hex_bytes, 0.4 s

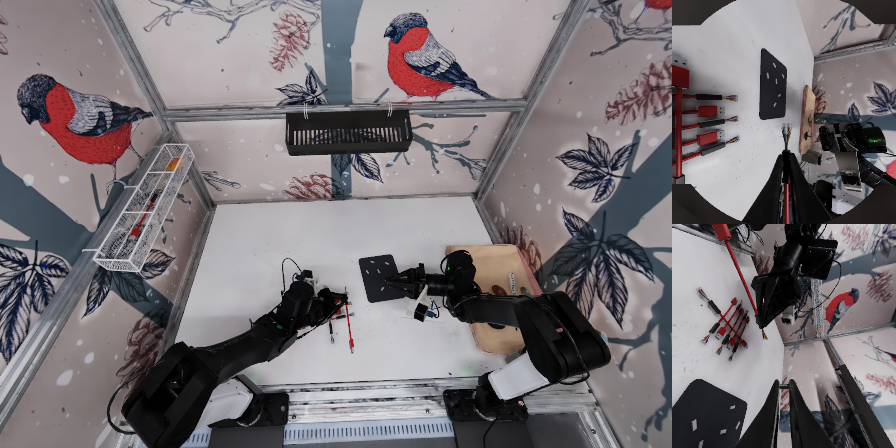R 145 724 383, -99 10 13, -6 -96 28, 12. L 10 768 353, 73 45 51, 47 -88 11, 8. Camera 891, -1 77 64, 100 1 0

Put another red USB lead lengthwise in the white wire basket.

7F483091C7868AB687FFF6EB91A8215507D76A7FFF
